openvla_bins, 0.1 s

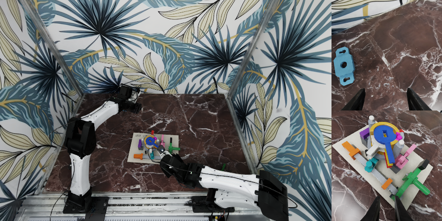R 2 249 801, -37 -7 93, 77 -58 26, 22. L -191 -23 1011, 23 5 97, 91 35 -24, 60. Camera 890, 1 -62 -79

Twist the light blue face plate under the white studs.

128 128 128 128 128 128 63 121 123 135 130 124 122 184
